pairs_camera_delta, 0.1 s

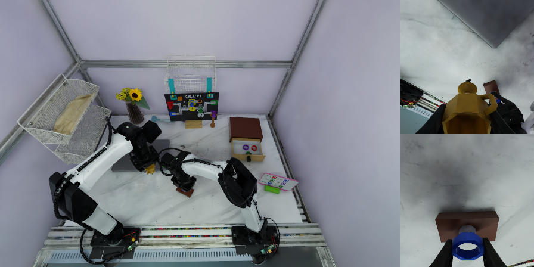R -77 265 857, -1 64 77, 87 38 -31, 33. L -226 148 772, 0 62 79, 77 -50 39, 44. Camera 881, 1 -63 -78

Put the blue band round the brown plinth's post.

R: position x=-2 y=+1 z=+2 rotation rx=+0.8 ry=-0.4 rz=-0.2 grip=-33 | L: position x=+0 y=+0 z=+0 grip=-44
